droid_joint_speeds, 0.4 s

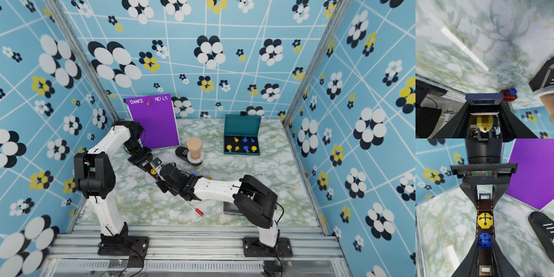R joints 64 109 72 5 10 7, 263 171 143, 51 68 -52, 79 -62 -3, 20. L joints -2 113 96 -85 17 -52, 322 247 115, -23 -28 -93, 79 -62 -1, 40. Camera -110 -53 880, 63 1 -78, 1 -100 0

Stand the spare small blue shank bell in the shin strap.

[0.00, -0.01, -0.01, 0.00, 0.00, 0.00, 1.00, 0.00, 0.00, 0.00, 0.00, 0.00, 0.00, 1.00]
